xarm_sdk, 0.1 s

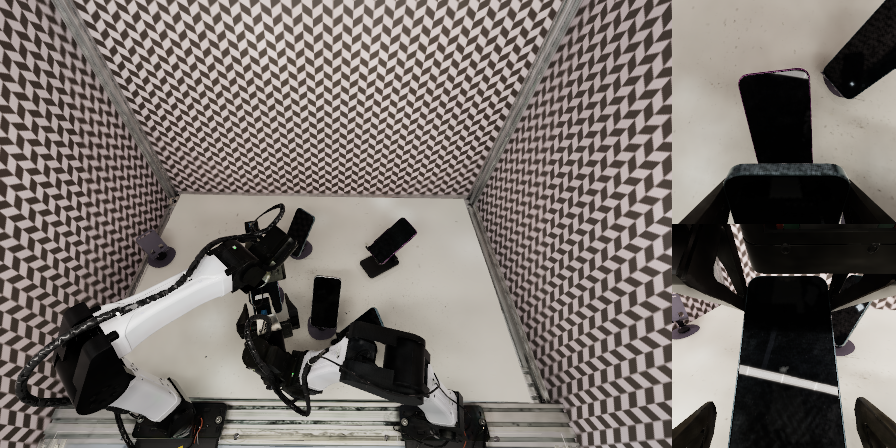R 240 125 126, 95 28 -14, 28 -96 -3, 97. L 314 142 179, 55 18 -81, 26 -96 -4, 71. Camera -96 -47 869, 63 0 -78, 1 -100 1
right.set_servo_cartesian([240.2, 125.1, 125.7, -168.0, -81.6, 4.3])
right.set_gripper_position(841)
left.set_servo_cartesian([314.5, 141.6, 179.5, -177.1, -35.6, 13.4])
left.set_gripper_position(613)

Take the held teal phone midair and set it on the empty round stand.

right.set_servo_cartesian([211.6, 113.2, 126.3, -172.5, -81.4, 8.7])
right.set_gripper_position(845)
left.set_servo_cartesian([315.1, 141.5, 183.4, -178.1, -36.1, 14.0])
left.set_gripper_position(516)
